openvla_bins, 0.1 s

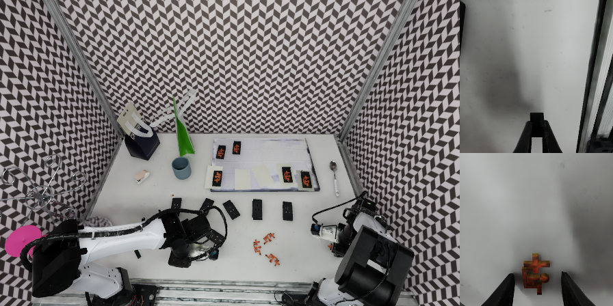R 390 344 834, 2 64 77, 40 -71 58, 45. L -150 357 796, 1 63 77, -13 77 -63, 12. Camera 881, -2 -64 -77

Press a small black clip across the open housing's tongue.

128 128 128 128 128 128 123 130 123 129 128 121 120 12
